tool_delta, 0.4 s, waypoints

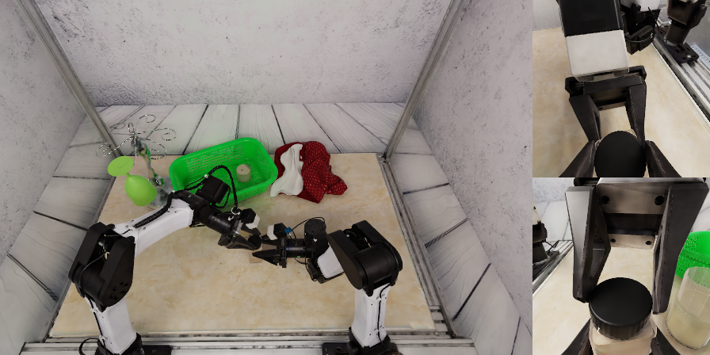R -33 795 384, -99 9 7, 7 3 100, 43. L -43 754 387, 82 52 -24, -26 -3 -96, 42. Camera 898, -1 77 64, 100 1 0

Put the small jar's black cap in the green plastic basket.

R503518495445502504458 L505479497545502475458
